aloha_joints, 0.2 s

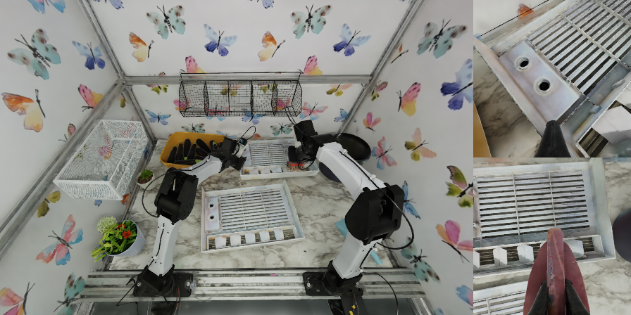R joints 13 107 98 -52 12 11, 460 -232 177, 50 -9 -86, -4 -100 8, 17. L joints -26 131 99 -14 9 8, 528 18 71, 56 -44 -71, -62 -79 0, 0. Camera -53 42 802, 63 0 -77, -1 -100 0
[-0.448, 2.278, 1.728, -0.238, 0.149, 0.135, 0.00, 0.232, 1.875, 1.705, -0.908, 0.205, 0.190, 0.17]

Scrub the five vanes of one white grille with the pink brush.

[-0.447, 2.284, 1.731, -0.263, 0.151, 0.133, 0.00, 0.230, 1.875, 1.667, -0.875, 0.200, 0.186, 0.00]
